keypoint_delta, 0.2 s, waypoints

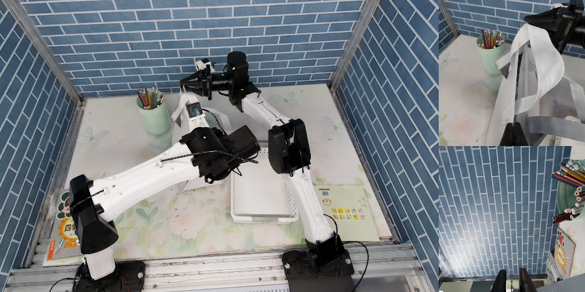R -124 597 640, -100 -1 -7, -1 100 -4, 12. L -72 575 415, -34 48 81, 92 1 39, 2. Camera 860, -1 83 55, 100 1 0

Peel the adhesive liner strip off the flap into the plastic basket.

R514499511501506498501497498 L500500500496500499505500502
